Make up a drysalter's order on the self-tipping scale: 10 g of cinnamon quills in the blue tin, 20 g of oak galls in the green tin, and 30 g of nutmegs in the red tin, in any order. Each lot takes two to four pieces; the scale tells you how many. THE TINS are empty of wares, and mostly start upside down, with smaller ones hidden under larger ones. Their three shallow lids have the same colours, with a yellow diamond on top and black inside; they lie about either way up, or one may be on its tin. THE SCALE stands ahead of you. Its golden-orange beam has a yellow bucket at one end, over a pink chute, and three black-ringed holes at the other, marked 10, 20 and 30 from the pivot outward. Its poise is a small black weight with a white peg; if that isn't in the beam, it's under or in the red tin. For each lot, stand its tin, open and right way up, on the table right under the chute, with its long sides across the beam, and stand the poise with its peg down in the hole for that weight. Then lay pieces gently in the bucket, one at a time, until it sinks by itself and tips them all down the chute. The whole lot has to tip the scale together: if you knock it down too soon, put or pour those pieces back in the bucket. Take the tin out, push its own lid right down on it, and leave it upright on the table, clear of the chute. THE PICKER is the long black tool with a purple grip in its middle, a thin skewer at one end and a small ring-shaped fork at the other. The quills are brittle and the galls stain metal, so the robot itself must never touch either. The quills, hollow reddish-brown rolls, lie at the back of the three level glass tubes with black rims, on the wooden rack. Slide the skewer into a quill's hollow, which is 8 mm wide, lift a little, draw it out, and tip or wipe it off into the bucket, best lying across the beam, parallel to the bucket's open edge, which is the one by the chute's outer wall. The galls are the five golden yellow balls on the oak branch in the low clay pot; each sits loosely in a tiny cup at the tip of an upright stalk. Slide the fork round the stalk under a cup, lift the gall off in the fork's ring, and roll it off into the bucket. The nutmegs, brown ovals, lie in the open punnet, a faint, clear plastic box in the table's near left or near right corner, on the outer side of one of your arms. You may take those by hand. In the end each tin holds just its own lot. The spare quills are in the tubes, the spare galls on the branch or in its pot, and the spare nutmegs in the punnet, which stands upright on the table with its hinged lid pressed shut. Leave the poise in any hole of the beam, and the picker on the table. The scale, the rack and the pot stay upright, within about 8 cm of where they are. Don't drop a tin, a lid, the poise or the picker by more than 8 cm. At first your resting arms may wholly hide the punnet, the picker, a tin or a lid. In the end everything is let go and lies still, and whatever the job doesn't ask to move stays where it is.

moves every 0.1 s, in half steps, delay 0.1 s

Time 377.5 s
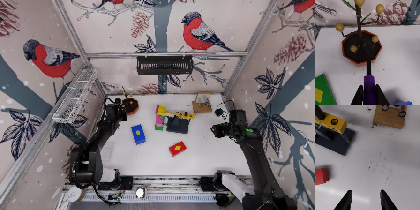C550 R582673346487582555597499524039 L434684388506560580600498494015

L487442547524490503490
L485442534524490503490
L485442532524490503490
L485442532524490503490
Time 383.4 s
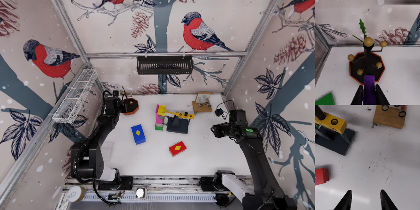C550 R582673346487582555597499524039 L433671397500547588600500500015

L499496490
L499494494
hold
hold
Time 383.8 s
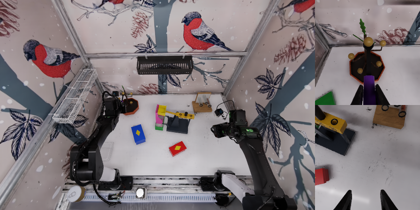C550 R582673346487582555597499524039 L433670395500546589600500500015

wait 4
L502504498498502500490
L505508497496502501490
L522510485489508506490
L540512476484514514490
L575508458479524521490
L599498448476532529490
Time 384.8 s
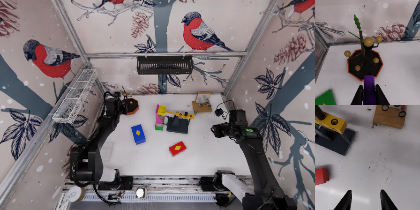C550 R582673346487582555597499524039 L438672392504551586600505492015

L612482442477538533490
L616470440481540536490
L614466438484538538490
L614466436486538538490
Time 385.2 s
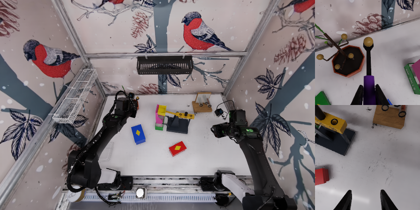C550 R582673346487582555597499524039 L460668384516559579593518468015

L610468441489536537490
L605468447493534533490
L587488460494528529490
L573510470492522525490
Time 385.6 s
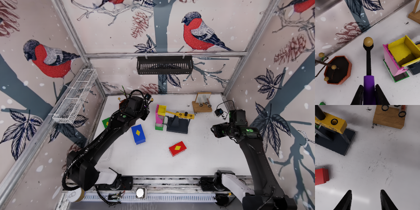C550 R582673346487582555597499524039 L481659375526561575580530448015

L542532486491512521490
L525534496491504517490
L510528501492500511490
L503522505493498507490
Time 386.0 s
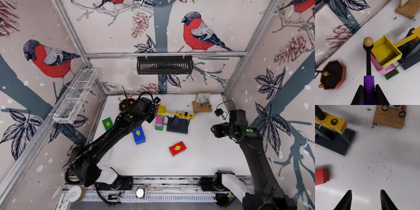C550 R582673346487582555597499524039 L487663372526565571574534441015

L499514504495498505490
L499512504495498505490
L499510504495498505490
L499510504495498505490
L499510504495498505490
L499510504495498505490
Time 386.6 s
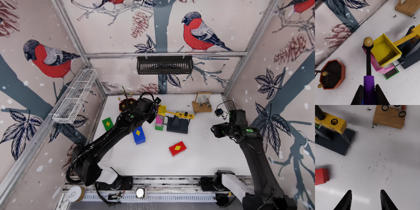C550 R582673346487582555597499524039 L487664372526566570573534441015

L499508504
hold
hold
hold
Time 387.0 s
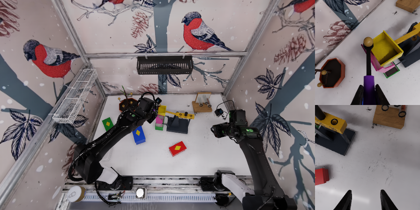C550 R582673346487582555597499524039 L487665373524568569573535441015

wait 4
L502502500
L502508500500502502490
L502514500499502506490
L502516500502512514490
L500516500505520523490
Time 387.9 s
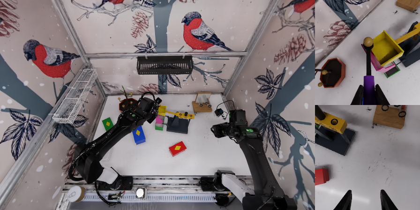C550 R582673346487582555597499524039 L487666373523568569572536440015

L498512500510530532490
L498510500511536538490
L498510500512540542490
L498510500512540542490
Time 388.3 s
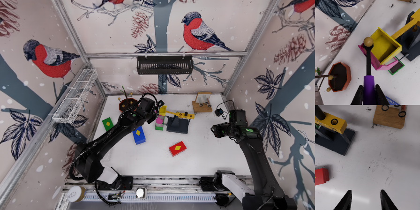C550 R582673346487582555597499524039 L487666373523569569555549433015

L498510500512540542490
L498508500512538542490
L498508500511536538490
L498508500509532534490
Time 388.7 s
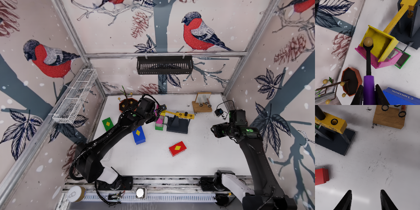C550 R582673346487582555597499524039 L487667373523569569531562428015

L500506500507522523490
L498508500504514513490
L500506500501506506490
L500506498
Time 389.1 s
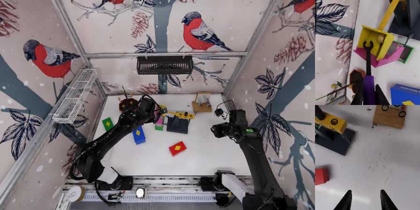C550 R582673346487582555597499524039 L487667373522569569519566428015

L500506498
L500506498
L498498498500502500490
L498490498502502498490
L499476496505502495490
L499462496509500493490
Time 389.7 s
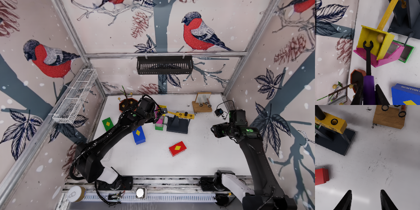C550 R582673346487582555597499524039 L487667373522569569518567428015

L497454495509500491490
L497448495512500490490
L497454495511500492490
L497464493507500493490
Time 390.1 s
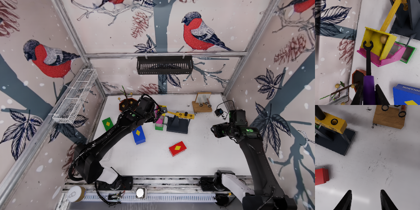C550 R582673346487582555597499524039 L487663373524567571519568429015

L499474496507500495490
L499476496505500495490
L499478496505500495490
L499478496505500495490
L498480498505500495490
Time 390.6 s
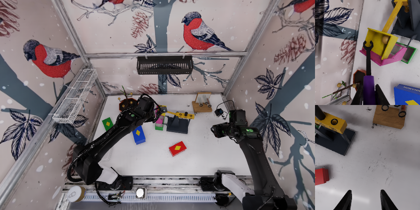C550 R582673346487582555597499524040 L487662373524566572520569430015

L498486498
L500492500
hold
hold
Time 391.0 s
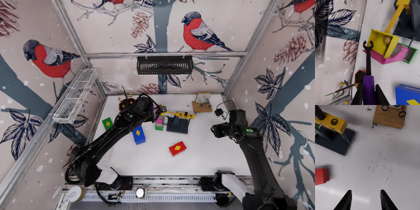C550 R582673346487582555597499524040 L486660372525564573521570431015

hold
L501498504501498496490
L501496508501496492490
L494486513503490478490
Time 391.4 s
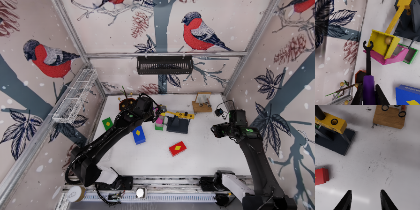C550 R582673346487582555597499524040 L487659373525563573522570432015

L489478519503484464490
L466484527504472446490
L446498535501462436490
L425530544496454431490
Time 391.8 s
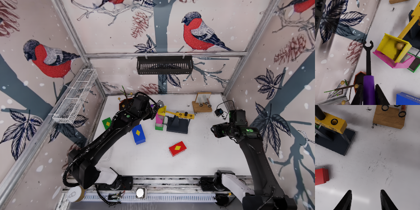C550 R582673346487582555597499524040 L482656376528555579544565439015

L418548553494448428490
L409564553492446428490
L407570553492446428490
L408568551492448428490
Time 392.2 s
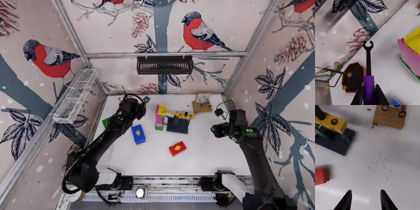C550 R582673346487582555597499524040 L465665384520551584578543455015

L410568551494448428490
L416574548491452434490
L423580543490456442490
L436574537491466454490
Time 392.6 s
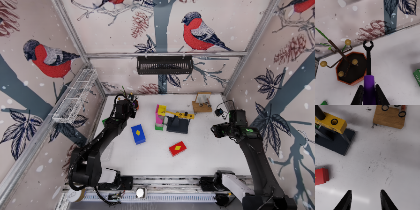C550 R582673346487582555597499524040 L449674392511548587597514480015

L447570533491472466490
L469558534491484480490
L485548536489492490490
L495534532492498497490
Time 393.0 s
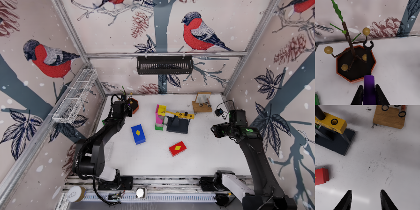C550 R582673346487582555597499524040 L442683397506551586600501492015

L498514526
L498510514
L497512508
L497518506
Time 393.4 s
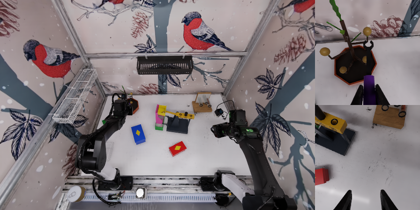C550 R582673346487582555597499524040 L443682399506551586600501492015

L497518504
L497518504
L497514504
L498508502
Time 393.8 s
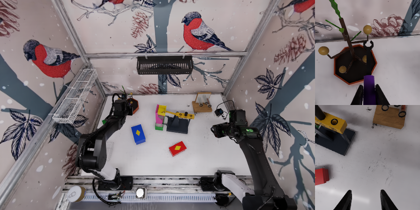C550 R582673346487582555597499524040 L442684400506552585600501492015

hold
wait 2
L502500502
L501500504
L502500512
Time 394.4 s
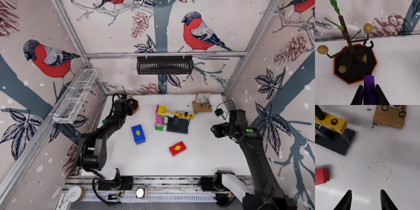C550 R582673346487582555597499524040 L442684400506552585600500492015

L506500517
L505500521
L505502519
L505502519
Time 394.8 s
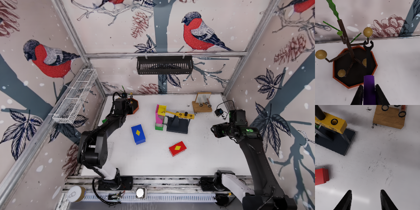C550 R582673346487582555597499524040 L442684404506552585600500492015

L506504517
L504504515
L502504512
L503504507
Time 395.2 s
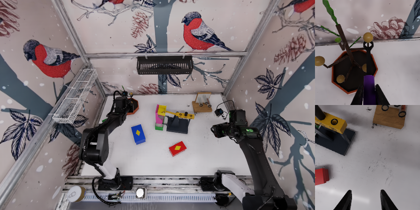C550 R582673346487582555597499524040 L443684407506551586600500492015

L504506501
L503508496
L503508496
L503508496
L503508496
L503508496
L501508496
L499508496
L498508498
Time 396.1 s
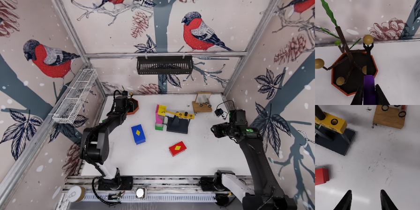C550 R582673346487582555597499524040 L443684407506551586600500492015

L498506498
L500504498
hold
hold
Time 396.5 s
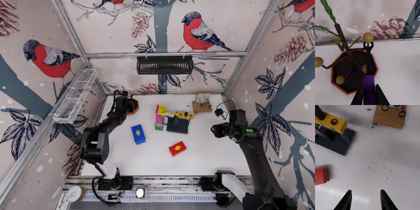C550 R582673346487582555597499524040 L443685407506552585600500492015

hold
L500498500
L500496500502502500490
L500492500
L500486500504502499490
L500482498
L502478498506502499490
L502472498508502499490
L502468498508502499490
L502460498510502499490
L502454498512502500490
L502450498512502500490
L502448498514502500490
L502454498512502500490
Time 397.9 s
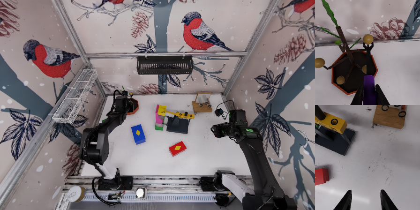C550 R582673346487582555597499524040 L443683407506551586600500492015

L502460498510502499490
L502464488510502499490
L502464476508502499490
L501466466508502499490
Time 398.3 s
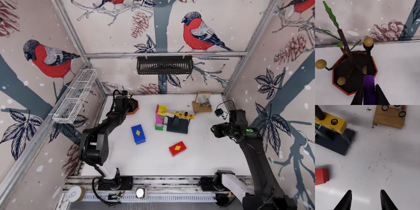C550 R582673346487582555597499524040 L443681406506550587600500492015

L500474460506502499490
L501484468
L501490480
L502490488
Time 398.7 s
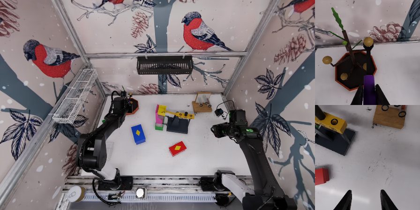C550 R582673346487582555597499524040 L442679402507548587600500492015

L501492490
L501490490
L501490490
L501488492
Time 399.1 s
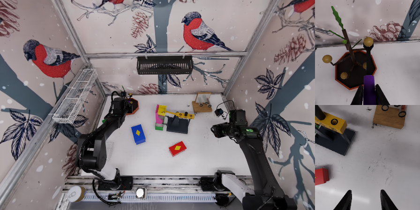C550 R582673346487582555597499524040 L442679401507548587600500492015

L503490496
L502494498
hold
hold
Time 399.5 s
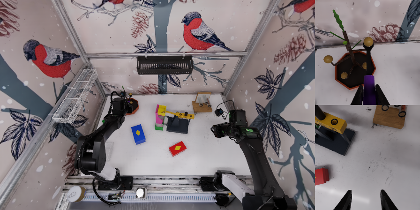C550 R582673346487582555597499524040 L443678401507548588600500492015

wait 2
L502504498497500504490
L505508495495502505490
L517508478488508510490
L530508464483512518490
L559498440478522527490
L580486425475530535490
L593470419476536541490
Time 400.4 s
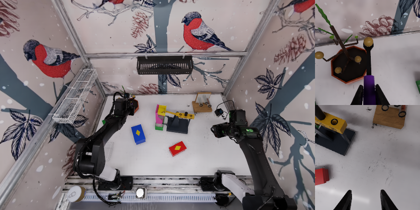C550 R582673346487582555597499524040 L452678393513555582598507480015

L595456419479538543490
L594446423485536544490
L592444423490536543490
L587450432494532540490
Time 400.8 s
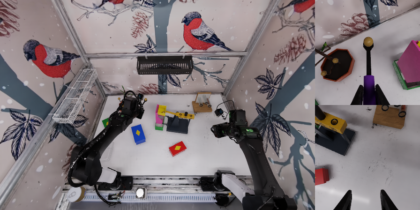C550 R582673346487582555597499524040 L472668381522562575588522457015

L579456441497528536490
L561478458498522528490
L546496472498516524490
L522522489495506519490
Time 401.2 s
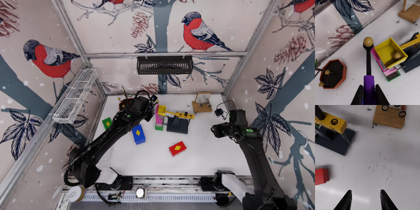C550 R582673346487582555597499524040 L486660372529563572576531443015

L510534499491502517490
L501526506494498513490
L499520508497498510490
L499512506497498508490
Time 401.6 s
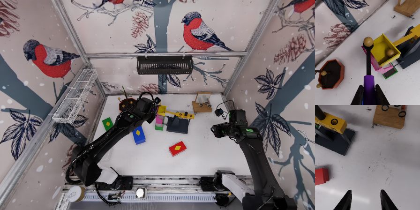C550 R582673346487582555597499524040 L487664372527566570574533441015

L499510506499498508490
L499510506499498508490
L499510506499498508490
L499510506497498508490
L499508506497498506490
L499502504
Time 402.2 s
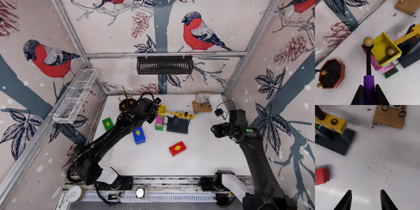C550 R582673346487582555597499524040 L487665372525568569573534441015

L498494502
L500494500
L500496500
hold
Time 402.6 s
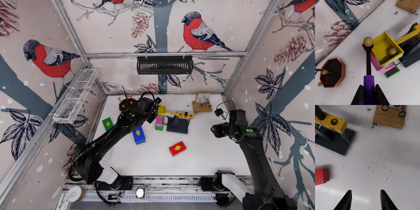C550 R582673346487582555597499524040 L487665373524568570573534441015

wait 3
L500500500
L500502500
L500508500499502504490
L500514502499504506490
L500516502502512516490
L502518502504520525490
L500516502507530533490
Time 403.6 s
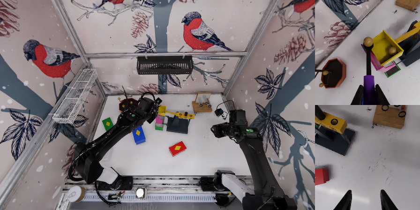C550 R582673346487582555597499524040 L487666373523568569569539439015

L500512500510536540490
L500510500512538542490
L500510500512540542490
L500510500512540542490
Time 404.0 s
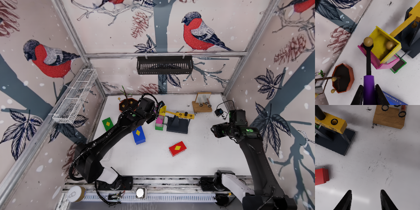C550 R582673346487582555597499524040 L487666373523569569549553431015

L500510500512540542490
L500510500511536538490
L500510500509532534490
L500510500505522523490
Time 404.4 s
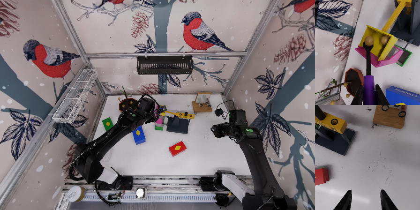C550 R582673346487582555597499524040 L487666373523569569526564428015

L500510500502512514490
L500510500501506506490
L500510500
L500510500
